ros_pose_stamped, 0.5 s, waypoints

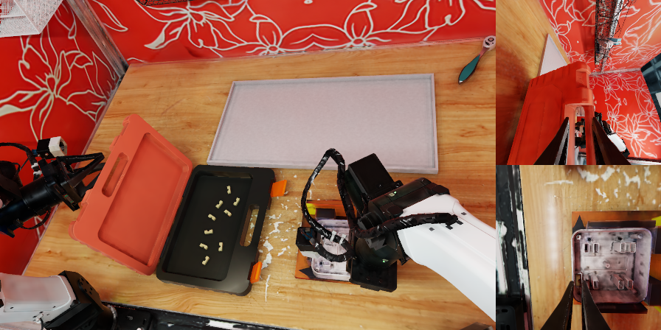R 144 -157 51, 0 33 -94, 100 -2 -1, 13. L 250 310 195, 70 -70 -13, -1 -19 98, 32. Camera -92 -191 705, 53 32 -79, 19 -95 -26
right_pose: {position: {x: 0.1438, y: -0.1572, z: 0.0508}, orientation: {x: -0.704, y: -0.690, z: -0.117, w: 0.122}}
right_gripper: {position: 0.0128}
left_pose: {position: {x: 0.2503, y: 0.3095, z: 0.1947}, orientation: {x: 0.714, y: 0.235, z: 0.294, w: 0.590}}
left_gripper: {position: 0.0318}

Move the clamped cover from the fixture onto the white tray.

right_pose: {position: {x: 0.1418, y: -0.1476, z: 0.0554}, orientation: {x: -0.708, y: -0.686, z: -0.120, w: 0.121}}
right_gripper: {position: 0.0223}
left_pose: {position: {x: 0.2503, y: 0.3095, z: 0.1946}, orientation: {x: 0.714, y: 0.235, z: 0.294, w: 0.590}}
left_gripper: {position: 0.0323}
